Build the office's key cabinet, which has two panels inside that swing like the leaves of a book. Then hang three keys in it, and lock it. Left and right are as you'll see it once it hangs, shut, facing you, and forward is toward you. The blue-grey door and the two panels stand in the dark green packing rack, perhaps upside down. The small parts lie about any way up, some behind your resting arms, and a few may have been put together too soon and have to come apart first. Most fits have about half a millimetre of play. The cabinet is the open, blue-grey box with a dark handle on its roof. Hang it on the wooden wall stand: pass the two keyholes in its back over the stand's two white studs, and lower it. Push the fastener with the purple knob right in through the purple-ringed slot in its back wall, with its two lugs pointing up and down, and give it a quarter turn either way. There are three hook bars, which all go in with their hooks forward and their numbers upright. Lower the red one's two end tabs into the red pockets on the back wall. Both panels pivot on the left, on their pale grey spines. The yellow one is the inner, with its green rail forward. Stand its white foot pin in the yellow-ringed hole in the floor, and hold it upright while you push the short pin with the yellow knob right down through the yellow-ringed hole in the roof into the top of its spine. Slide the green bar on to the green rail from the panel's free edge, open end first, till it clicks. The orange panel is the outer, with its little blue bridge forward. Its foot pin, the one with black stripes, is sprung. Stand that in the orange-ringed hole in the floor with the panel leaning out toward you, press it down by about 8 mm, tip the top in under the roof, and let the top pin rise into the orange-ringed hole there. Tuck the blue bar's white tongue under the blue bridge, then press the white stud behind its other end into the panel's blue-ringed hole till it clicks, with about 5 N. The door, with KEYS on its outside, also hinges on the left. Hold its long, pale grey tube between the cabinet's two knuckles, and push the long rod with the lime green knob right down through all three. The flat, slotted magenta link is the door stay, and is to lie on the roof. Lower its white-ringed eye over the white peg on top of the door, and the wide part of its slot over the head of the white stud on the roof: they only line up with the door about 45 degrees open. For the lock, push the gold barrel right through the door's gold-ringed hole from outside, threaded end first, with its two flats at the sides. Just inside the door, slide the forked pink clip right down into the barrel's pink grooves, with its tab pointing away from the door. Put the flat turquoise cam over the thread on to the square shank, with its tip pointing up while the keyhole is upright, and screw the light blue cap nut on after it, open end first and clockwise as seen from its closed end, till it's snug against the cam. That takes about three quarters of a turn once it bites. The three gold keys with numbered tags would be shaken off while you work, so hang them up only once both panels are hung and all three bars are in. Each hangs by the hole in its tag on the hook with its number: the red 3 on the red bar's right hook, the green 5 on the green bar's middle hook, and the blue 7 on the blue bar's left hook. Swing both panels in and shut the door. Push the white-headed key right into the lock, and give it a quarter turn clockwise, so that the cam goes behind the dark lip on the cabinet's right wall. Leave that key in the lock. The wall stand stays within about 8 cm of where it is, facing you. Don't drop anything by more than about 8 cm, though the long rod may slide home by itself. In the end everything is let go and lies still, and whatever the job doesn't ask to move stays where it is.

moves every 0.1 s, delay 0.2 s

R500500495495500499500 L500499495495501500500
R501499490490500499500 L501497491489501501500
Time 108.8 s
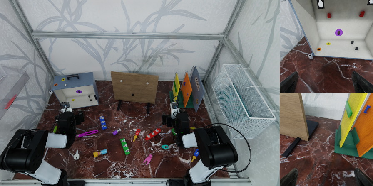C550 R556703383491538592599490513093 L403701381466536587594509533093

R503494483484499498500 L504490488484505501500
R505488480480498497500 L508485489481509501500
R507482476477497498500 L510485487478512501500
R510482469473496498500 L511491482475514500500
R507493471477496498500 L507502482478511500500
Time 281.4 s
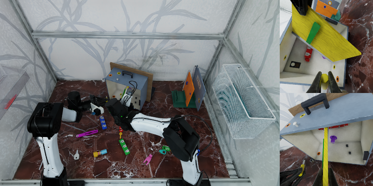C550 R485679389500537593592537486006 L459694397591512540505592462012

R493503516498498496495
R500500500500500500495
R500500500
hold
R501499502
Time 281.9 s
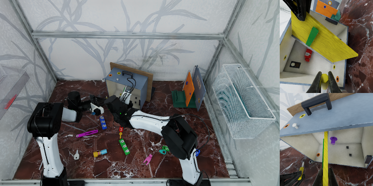C550 R485679391501538593592535485006 L459694397591512540505592462012

R501499502
R501499502
R501499502
R501499505500500499495
R500500507
R498500508499500498495
R496500510
R495500512498499497495
R494501514499499497495
R492501515499499497495
R491501515499498497495
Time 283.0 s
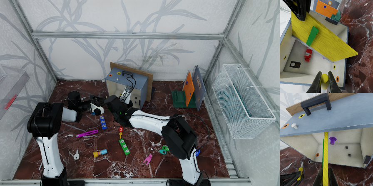C550 R485678392502539592593533484006 L459694397591512540505592462012

R491501515499498497495
R490501515499498497495
R489501515499498496495
R489501514499498496495
R489501513499498496495
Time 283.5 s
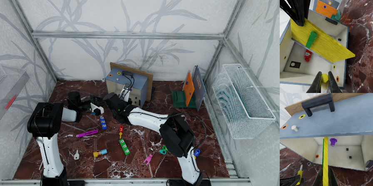C550 R483678395503540592594530484006 L459694397591512540505592462012

R489501513498498495495
R490501512499498495495
R492501510499499497495
R494501508
R494502508
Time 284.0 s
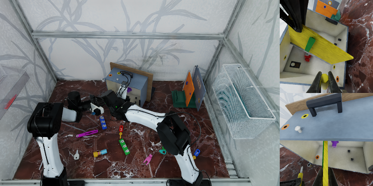C550 R481678397504542591595526484006 L459694397591512540505592462012

R494502508
R494502508
R496502506
R498502504
R499502502
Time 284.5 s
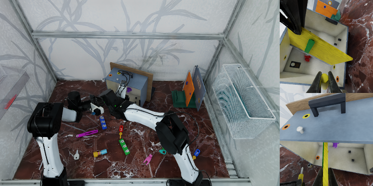C550 R480678398504542591596525484006 L459694397591512540505592462012

R499501502
hold
hold
hold
hold
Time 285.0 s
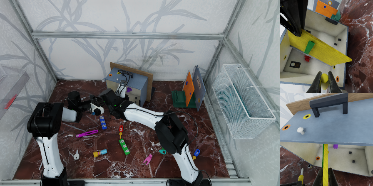C550 R480678399504542591596525484006 L459694397591512540505592462012

R497501499499499499495
R494501498498499498495
R492501498498498497495
R492501497497498496495
R493501497496499495495
R496502497497499496495
R498502496497499496495
R500503494498499497495
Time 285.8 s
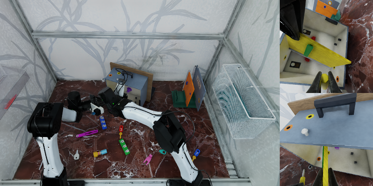C550 R478678401505543590596523484006 L459694397591512540505592462012

R500502494498499497495
R500503494498499497495
R500503494498499497495
R500503494498499498495
R500502495
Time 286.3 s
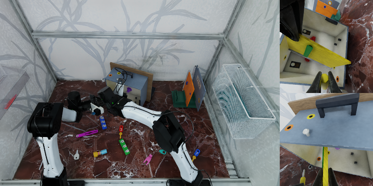C550 R478678401505543590596522484006 L459694397591512540505592462012

R500501495
R500501497
R500500498
hold
hold
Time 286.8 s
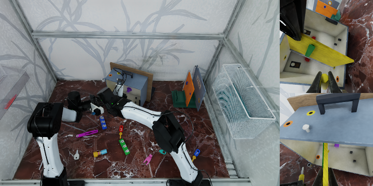C550 R478679400505545589597520485006 L459694397591512540505592462012

hold
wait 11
R500500500
R501501500
R501502500
R501504500
